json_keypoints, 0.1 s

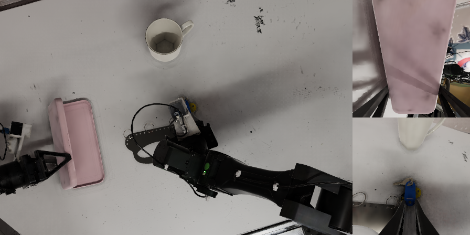R 344 -23 27, 72 -11 -68, 3 -98 19, 20. L 331 288 65, 5 -90 -44, -2 -44 90, 90. Camera 189 55 1197, 14 -4 -99, -29 -96 0
{"right": {"points": [256.8, -10.0, 108.9, 343.0, -3.5, 23.3, 344.4, -42.5, 31.0]}, "left": {"points": [324.7, 396.1, 117.1, 329.6, 264.3, 114.0, 332.2, 312.3, 15.4]}}

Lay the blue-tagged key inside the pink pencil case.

{"right": {"points": [260.3, -14.3, 118.7, 348.4, -3.7, 35.9, 349.2, -39.9, 40.2]}, "left": {"points": [324.5, 396.0, 117.0, 329.6, 266.5, 109.2, 331.8, 309.9, 20.1]}}
